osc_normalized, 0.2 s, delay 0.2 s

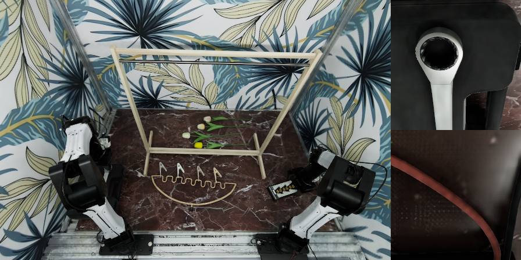R 235 -431 16, -5 14 -99, -96 -26 1, 67. L 269 432 136, -16 -1 -99, 2 -100 1, 44. Camera -109 60 881, 62 -2 -79, -1 -100 2

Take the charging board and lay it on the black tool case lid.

[-0.011, 0.158, 0.177, -0.002, 0.009, 0.132, 0.44, -0.103, -0.285, 0.031, 0.063, 0.042, -0.508, 0.04]
